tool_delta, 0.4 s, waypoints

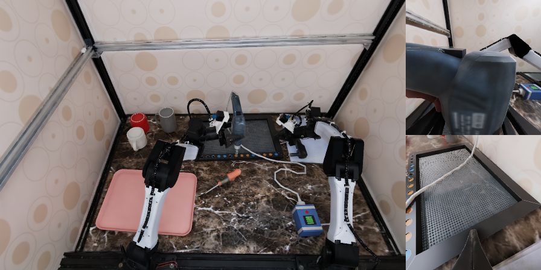R 343 844 706, -74 59 33, 42 1 91, 0. L 129 680 608, 99 -11 9, 9 3 -100, 76. Camera 877, -2 76 65, 100 3 0

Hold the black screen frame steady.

R488498504500495502500 L500501499500500501460
